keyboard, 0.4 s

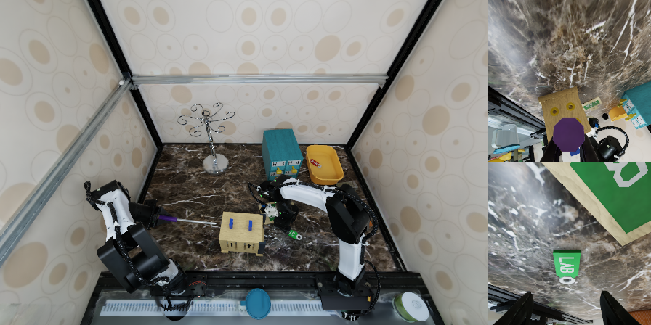R 195 825 347, 30 93 -20, 52 1 85, 62. L -284 714 328, 54 82 21, 10 -30 95, 17. Camera 883, 0 76 65, 100 -1 0

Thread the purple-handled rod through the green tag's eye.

L> d22 f1 k1 q1 l1 x17
